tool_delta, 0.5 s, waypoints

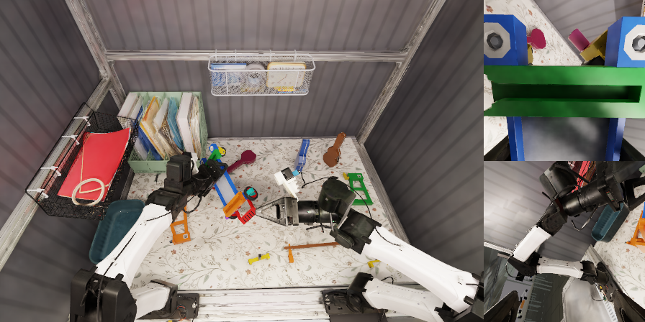R 49 556 274, -100 6 2, 7 90 43, 89. L -81 646 463, 58 47 67, 53 -84 13, 76. Camera 894, 0 78 63, 100 0 0

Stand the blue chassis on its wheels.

R500500500 L466437540562477536458
